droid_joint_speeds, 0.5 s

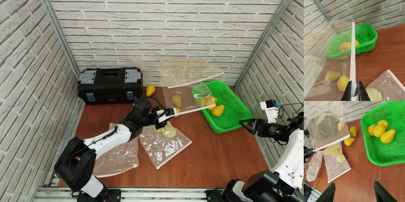R joints -45 71 80 -87 -55 -41, 243 -351 297, 65 49 -57, 22 -85 -48, 62. L joints -37 89 57 12 29 34, 322 -39 232, 37 -88 -30, -89 -24 -38, 10. Camera -120 64 895, 63 0 -78, 0 -100 1

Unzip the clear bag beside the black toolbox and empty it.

[-0.03, -0.10, -0.26, 0.37, -0.50, 0.64, 0.46, 0.11, 0.36, 0.18, 0.22, 0.69, -0.33, 1.00]
